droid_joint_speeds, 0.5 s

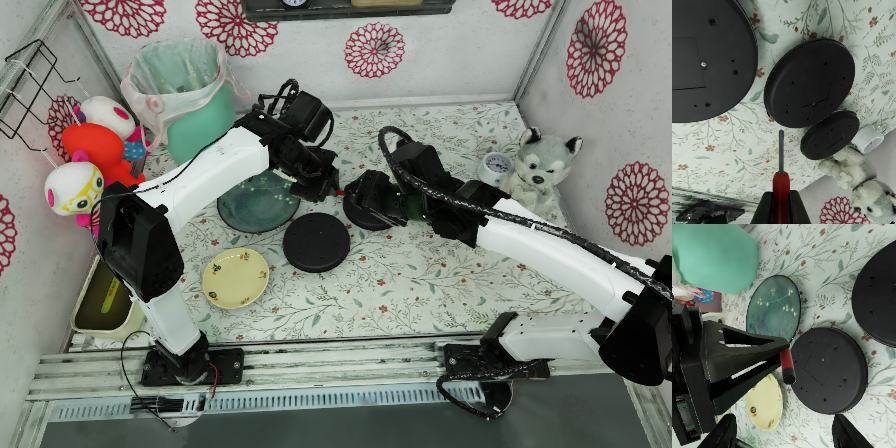R joints 45 69 57 -27 -2 60, 256 -42 230, 56 58 -60, 0 -72 -70, 55. L joints -38 101 91 -55 13 -101, 308 14 186, 19 -44 -88, 82 -41 39, 9. Camera -198 -1 832, 55 1 -84, -1 -100 -2

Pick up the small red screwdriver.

[0.00, 0.00, 0.00, 0.00, 0.00, 0.00, 0.39, 0.00, 0.00, 0.00, 0.00, 0.00, 0.00, 1.00]
